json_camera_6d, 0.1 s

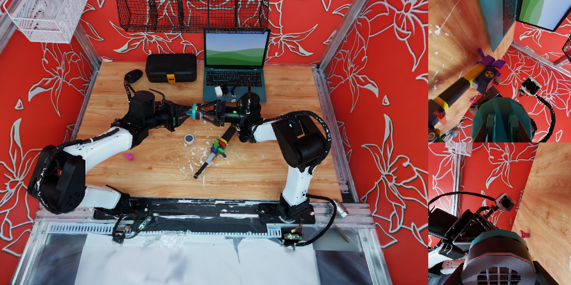R -46 -112 839, -99 -10 6, 4 24 97, 62. L -96 -117 839, 78 -28 55, 6 -85 -52, 26. Camera 869, 1 -46 -89
{"right": {"position": [-0.046, -0.112, 0.839], "rotation": [0.110, -0.966, 0.233, 0.038, 0.238, 0.970], "gripper": 0.062}, "left": {"position": [-0.096, -0.117, 0.839], "rotation": [-0.619, -0.438, 0.652, 0.060, -0.854, -0.516], "gripper": 0.026}}

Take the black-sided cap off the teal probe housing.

{"right": {"position": [-0.051, -0.107, 0.838], "rotation": [0.069, -0.998, 0.008, 0.057, 0.012, 0.998], "gripper": 0.055}, "left": {"position": [-0.095, -0.111, 0.836], "rotation": [-0.612, -0.282, 0.739, 0.073, -0.950, -0.302], "gripper": 0.015}}
